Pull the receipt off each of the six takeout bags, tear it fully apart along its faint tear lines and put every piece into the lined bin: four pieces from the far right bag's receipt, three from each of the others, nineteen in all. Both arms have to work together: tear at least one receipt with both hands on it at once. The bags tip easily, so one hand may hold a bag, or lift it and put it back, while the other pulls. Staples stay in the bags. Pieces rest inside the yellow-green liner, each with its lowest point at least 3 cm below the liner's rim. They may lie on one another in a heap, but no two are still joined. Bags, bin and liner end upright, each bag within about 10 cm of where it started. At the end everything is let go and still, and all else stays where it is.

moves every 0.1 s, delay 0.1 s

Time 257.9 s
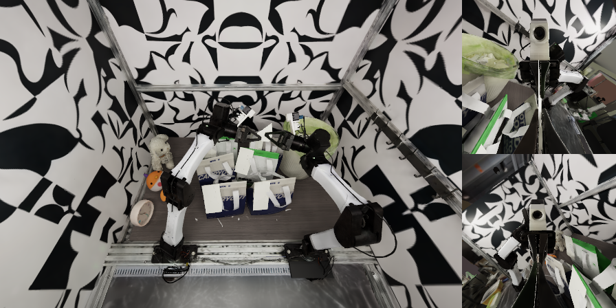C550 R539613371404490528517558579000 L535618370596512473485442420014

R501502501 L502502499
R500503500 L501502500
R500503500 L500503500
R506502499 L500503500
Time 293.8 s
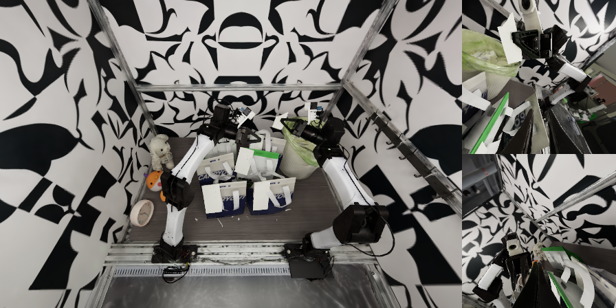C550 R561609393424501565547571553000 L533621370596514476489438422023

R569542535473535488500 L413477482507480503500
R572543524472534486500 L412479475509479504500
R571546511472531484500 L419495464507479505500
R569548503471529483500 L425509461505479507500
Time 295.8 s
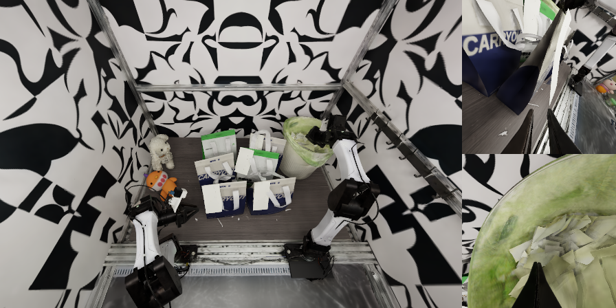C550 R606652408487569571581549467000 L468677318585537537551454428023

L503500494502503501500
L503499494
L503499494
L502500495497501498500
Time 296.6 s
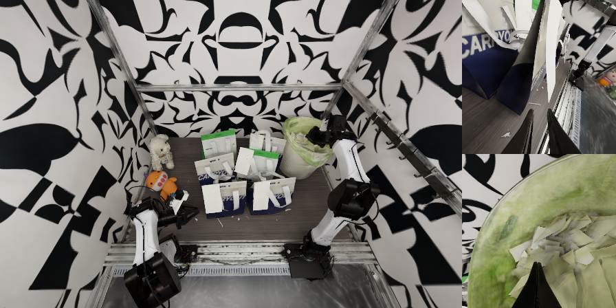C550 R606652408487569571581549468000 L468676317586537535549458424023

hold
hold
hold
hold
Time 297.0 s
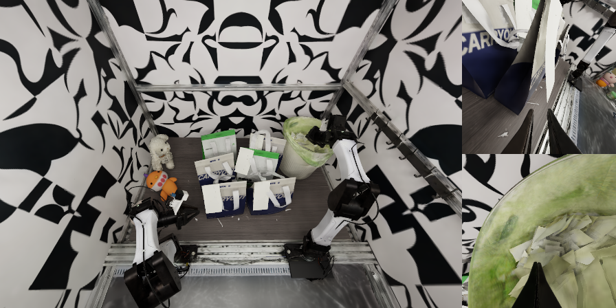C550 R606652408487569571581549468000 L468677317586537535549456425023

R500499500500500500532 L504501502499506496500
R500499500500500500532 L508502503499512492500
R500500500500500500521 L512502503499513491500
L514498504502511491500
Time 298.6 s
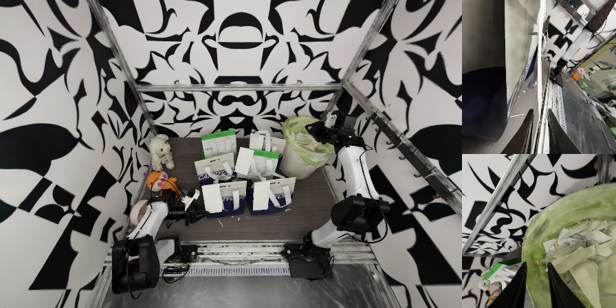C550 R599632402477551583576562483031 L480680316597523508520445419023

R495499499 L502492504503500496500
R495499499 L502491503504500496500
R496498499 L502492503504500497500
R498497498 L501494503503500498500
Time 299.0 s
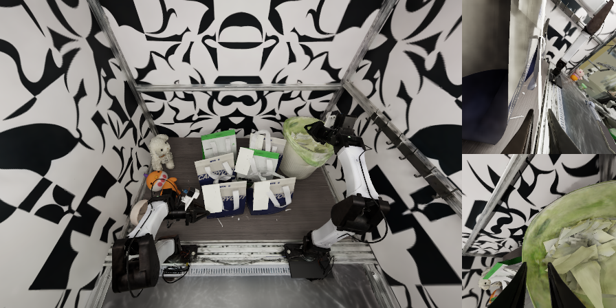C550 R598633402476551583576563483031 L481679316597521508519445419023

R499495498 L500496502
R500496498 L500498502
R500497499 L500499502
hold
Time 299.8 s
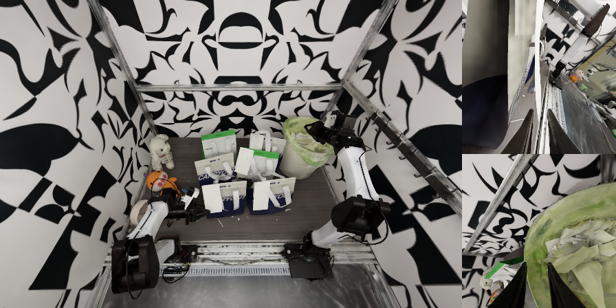C550 R597632402476549584576563485031 L481678317598519509518446417023

hold
L500502499
L500503498
L500503498500500500478
L500503498499500500478
L500503498499500500493
L500503498
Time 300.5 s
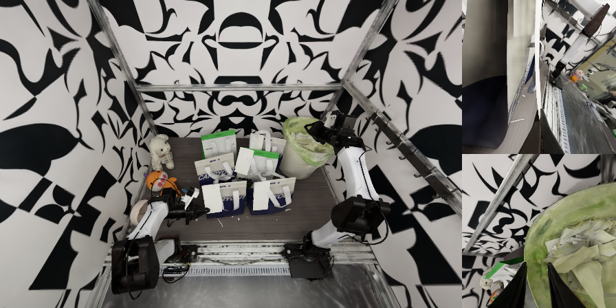C550 R597631402476549584576563485031 L481678317598519509518447417000

L500503498
L500503498
L500505498
L500506497
L500512497
L500518496
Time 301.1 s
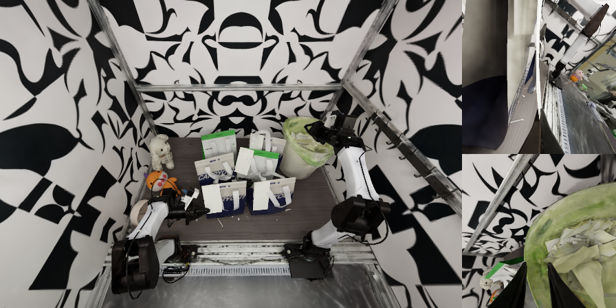C550 R597631402476549584576563485031 L481678317598518509517447417000

L500522495500500502500
L500524495502500503500
L500519496507500505500
L500513497512500505500
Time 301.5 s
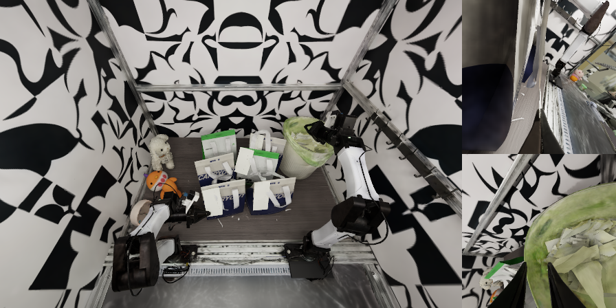C550 R597632402476549584576563485031 L482683315598517509517447417000

L499508499512500505500
L499506500509500505500
L499506501504500504500
L499507500502500504500
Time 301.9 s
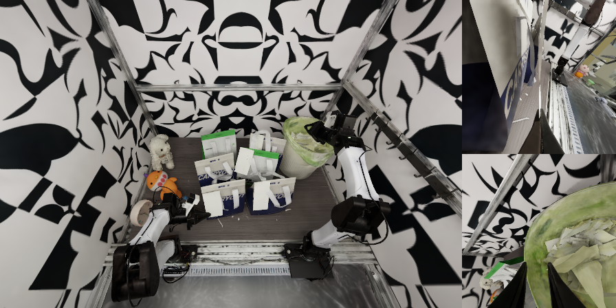C550 R597632402476549584576563484031 L482684315598518511518457411000

L499507499500500503500
L499507499500500503500
L499506499499500503500
L500505499
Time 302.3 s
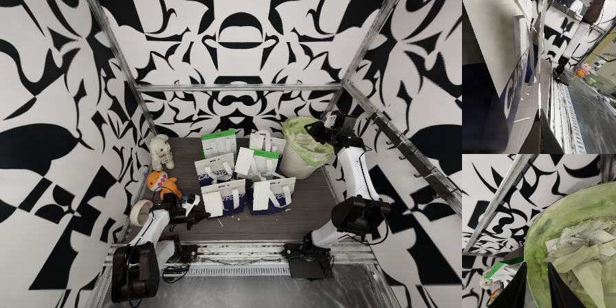C550 R597632402476549584576563484031 L481685315598519511518459411000

L500504499
L500502500
hold
hold
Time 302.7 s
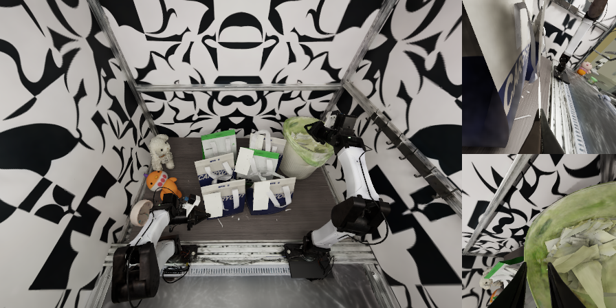C550 R597632402476549584576563484031 L481686314597521511519458411000

hold
hold
hold
hold
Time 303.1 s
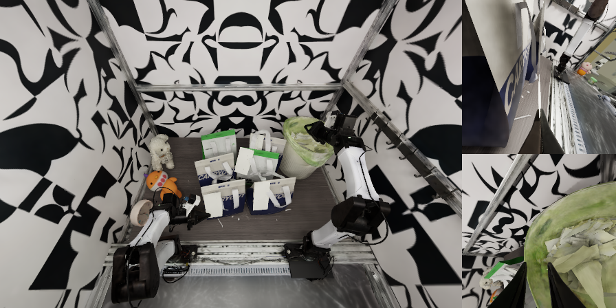C550 R597632402476549584576563484031 L481686314597521511519458411000

hold
R494494503503498503500 L500493500
R489487506507495505500 L500487500
R476469510515489511500 L500469500
R464454513521483516500 L500454501500499500500
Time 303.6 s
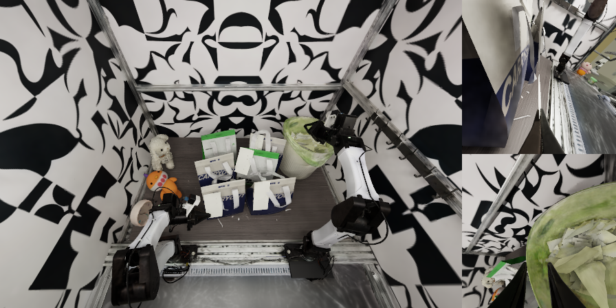C550 R596630402473547584575565488031 L481684314597521511519459411000

R453443508526476519500 L500435498499497500500
R447437502528472520500 L501425494496495499500
R445438490527467518500 L502420492493493499500
R445438480527465515500 L503419493490492498500
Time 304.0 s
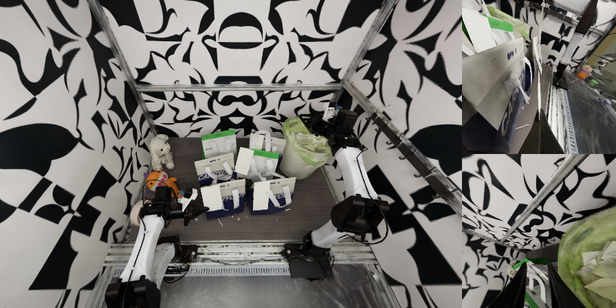C550 R584616405450521584562576518031 L481663314597520516522467408000

R447444467526462511500 L510434505487495498500
R448452457525460507500 L516448517487497498500
R453464449522460502500 L526464535489501499500
R457474443521460498500 L532470550492501499500
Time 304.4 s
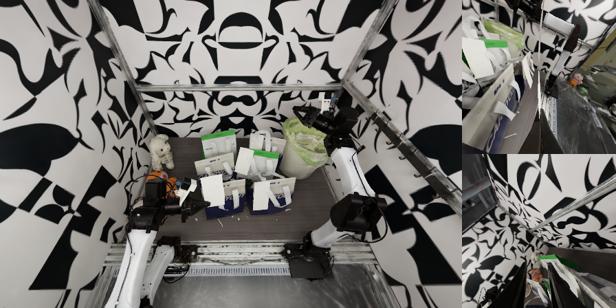C550 R569600397422495562540572556031 L486643312597520513520460411000

R468485450516468496500 L541470565495503498500
R477493459512475495500 L547468570498504497500
R487498474507485496500 L551462571501506496500
R493501486503492497500 L552458568504508494500
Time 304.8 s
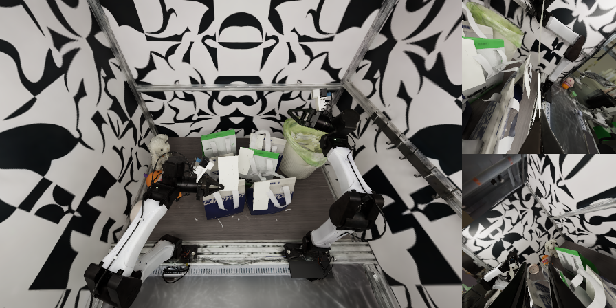C550 R559594382406490532520558579031 L502638331598522498511444418000

R496503495500496499500 L553456566504510493500
R498504499 L553458563504511493500
R498504501 L551462557502513493500
R499504502497500501500 L549466552500513494500
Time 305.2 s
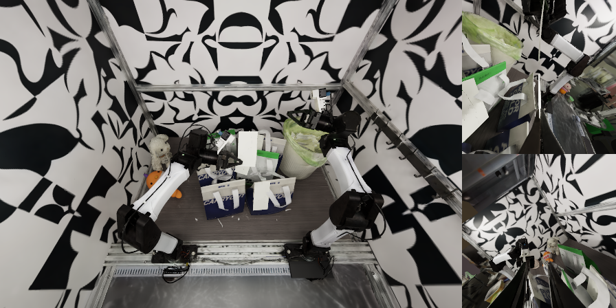C550 R559594380405491528518556581031 L518629351598518490502443418000

R499504502497500501500 L541471542499513495500
R500503502497501501500 L536477535497512496500
R500502502 L525485523496510498500
L518491516496508499500
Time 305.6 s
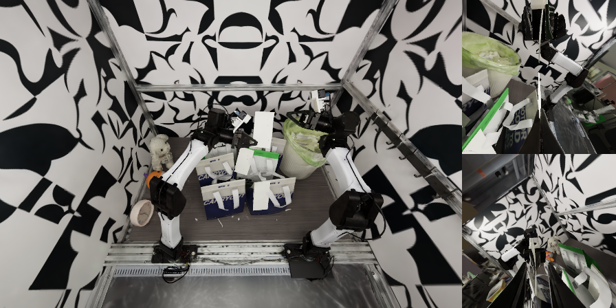C550 R558595380404491528518558580031 L533620367597514479490444418000

L508498506496505500500
L503501501497503500500
R501498501 L500503499
R501498500
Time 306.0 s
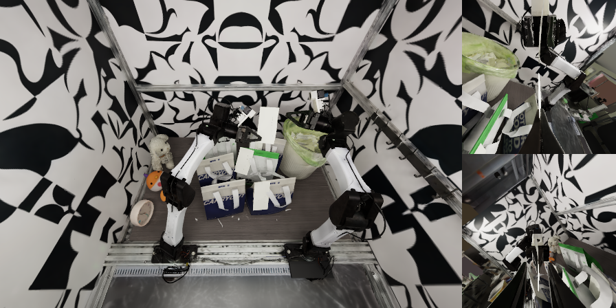C550 R558595381405491528518559578031 L536618370596513474487441421000

R500498500
R500498499
R500498499 L501501501
R500498498 L501501502
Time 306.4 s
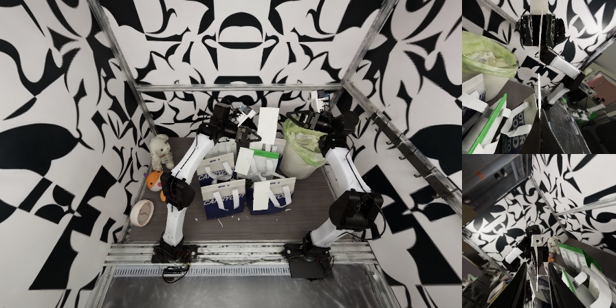C550 R558595381405491529518559578031 L536618369596512473486440421000

R500498498 L501502502
R500498498 L501502502
R500498498 L501501502
R500498498 L501500502
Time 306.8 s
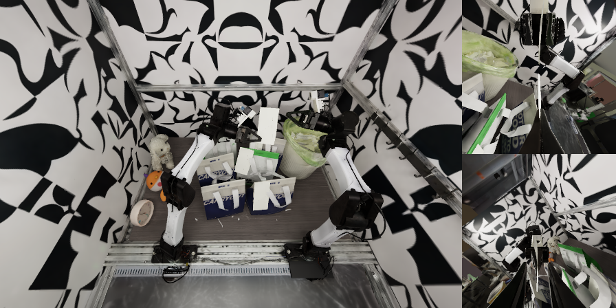C550 R558595381405491529518559578031 L536618369595512473485440421000

R500498498
R500498498
R500498498
R500498498 L500497499
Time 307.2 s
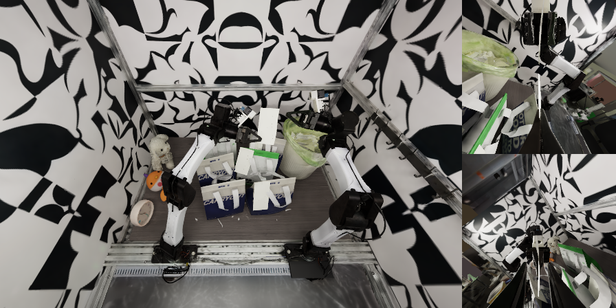C550 R558595381405491529518559578031 L536619370595512473485440421000

R500498498 L500497499
R500498498 L500498499
R500498498 L499498499
R500498498 L499498499
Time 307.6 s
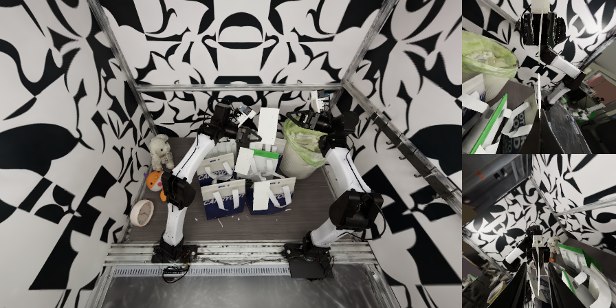C550 R558595381405491529518559579031 L536619370595512473485441421000

L500498499
L500498499
L499498499
L499498499
hold
R496501501
R491501502
R481502505
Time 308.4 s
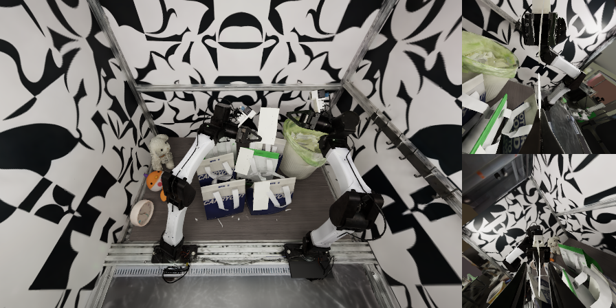C550 R558595381405491529518559579031 L536619370595512473485441421000

R472501508
R472499509
R476497511
R486500512
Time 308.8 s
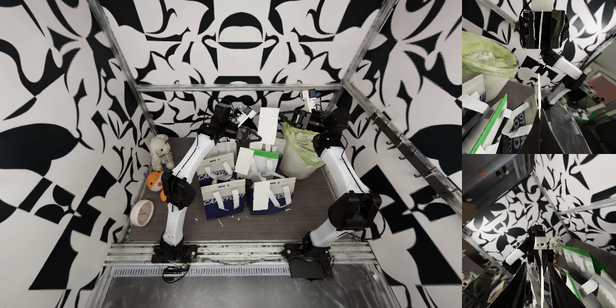C550 R549595381404490526516559580031 L536619370595512473485441421000

R493503513
R498506512499502500468
R499506511499501500468
R499505510499501500487
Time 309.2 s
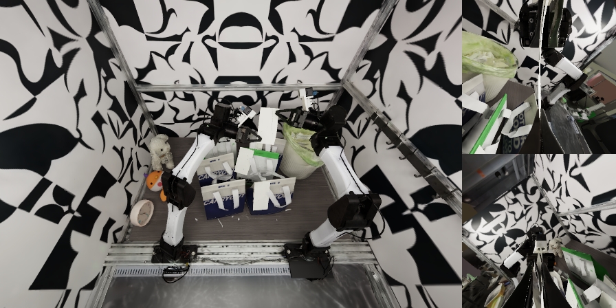C550 R547594382405490529518558579007 L536618369595512472484441421000

R498504506 L500503503
R498504506 L500502503
R498504506 L500502503
R502504504 L500502502
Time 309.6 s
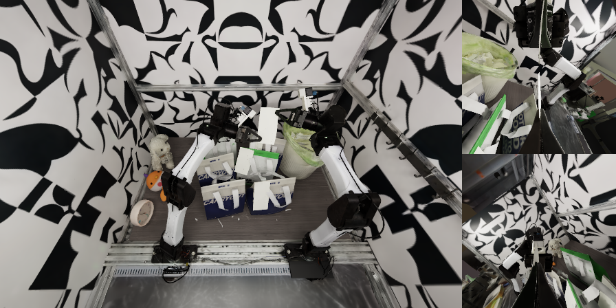C550 R547594383405490529518558579000 L536618370595512473485441421000

R505504501
R517505502
R528507503499501500500
R538507518495508502500
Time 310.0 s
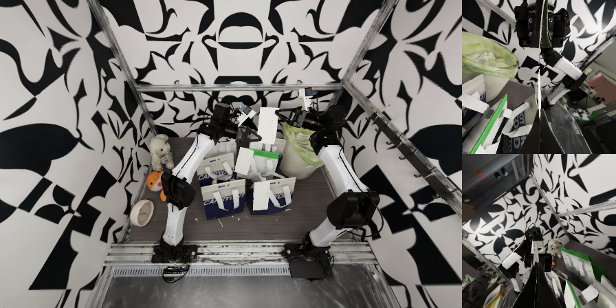C550 R548595383405490528517558579000 L536618370596513473486441421000

R546505535492516503500
R546505551486524504500
R546502561482531504500
R550508559480536501500
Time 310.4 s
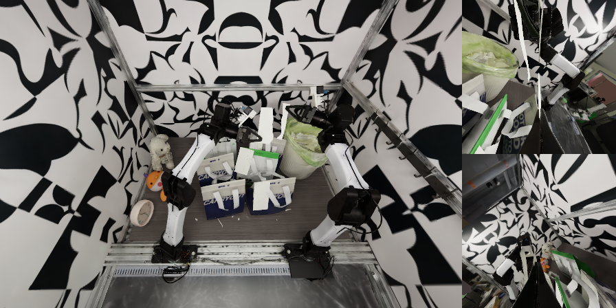C550 R562594395412490547530565570000 L536619370596513473486441421000

R555517556478539499500
R560533547474539494500
R564545540472539491500
R566555526469537487500
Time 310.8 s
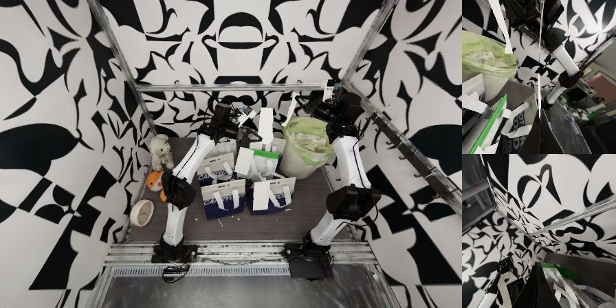C550 R574593408431500573550573547000 L536619369595512473485441421000

R566560514468534484500
R563565504468530482500
R559570497467526481500
R551580500468520484500
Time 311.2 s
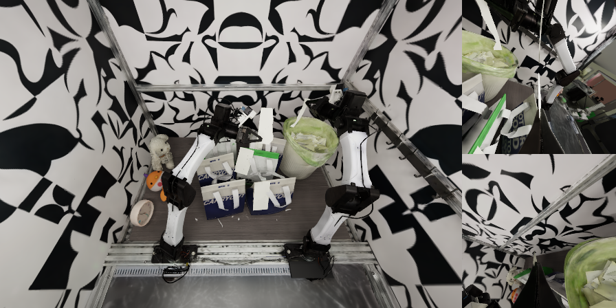C550 R594607414464533587571570503000 L536619369595512472485440421000

R544584504471515486500
R537585507473510488500
R533581508476507489500
R526564505482505491500
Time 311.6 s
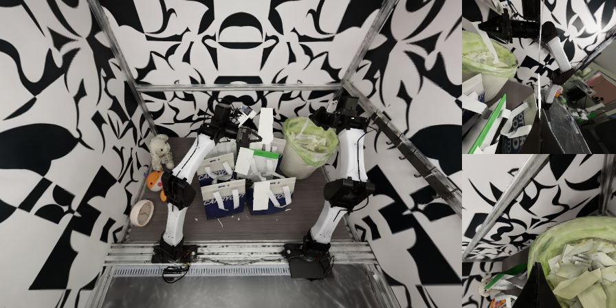C550 R603628416479557580578559478000 L536619369595512472485440421000

R521545502487503493500
R514522499493502496500
R510511499497501498500
R507505499
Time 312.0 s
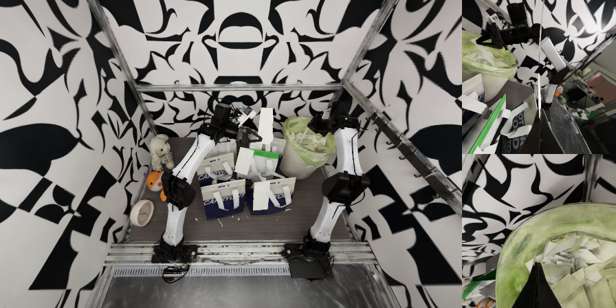C550 R608642417486569571581550468000 L536619369595512472485440421000

R506502499
R506502499
R506502499
R505502500
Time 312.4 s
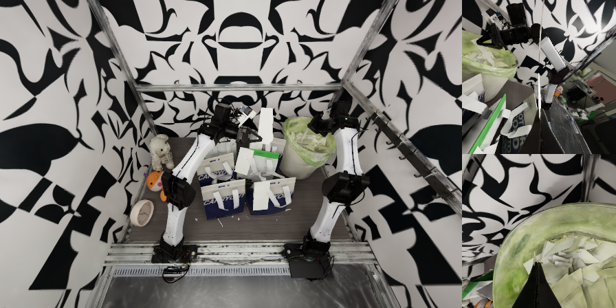C550 R609642417487569571581549468000 L536619369595512472485440421000

R502501500
hold
hold
hold
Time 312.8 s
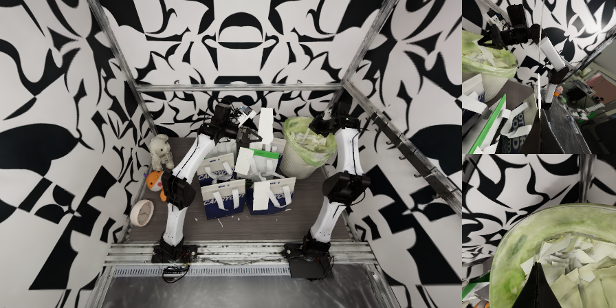C550 R610643417487569571581549467000 L536619369595512472485440421000

R499498501
hold
hold
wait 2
R499499500500500500532
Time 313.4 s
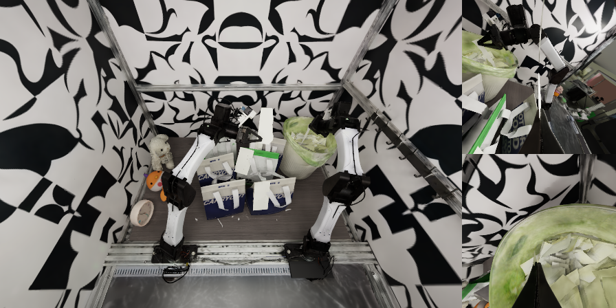C550 R610643417487569571581549467000 L536619369595512472485441421000

R499499500500500500532
R499499500500500500521
hold
hold
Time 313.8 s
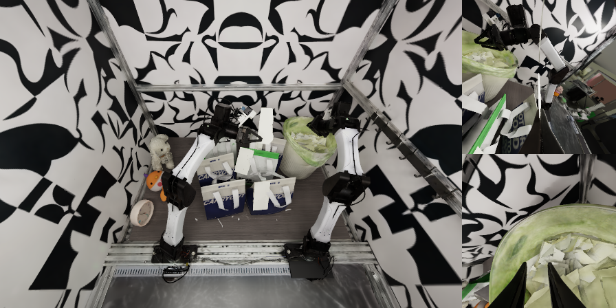C550 R610643417487569571581549467031 L536619369595512472485441421000

hold
R499498499
R498496499502500501500
R488485494508498504500
R479475488514496507500
R463456483523492512500
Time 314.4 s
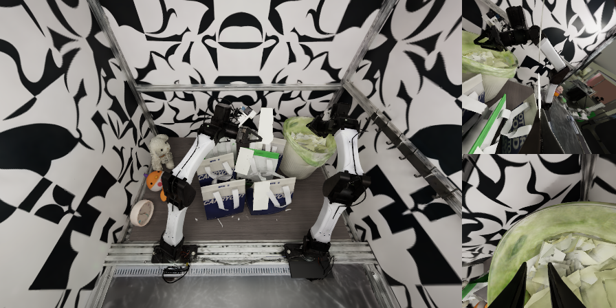C550 R609645416485569571580550468031 L536619369595512472485441421000

R452433485533488515500
R440422493537482518500
R434422499536477519500
R432430497533472519500
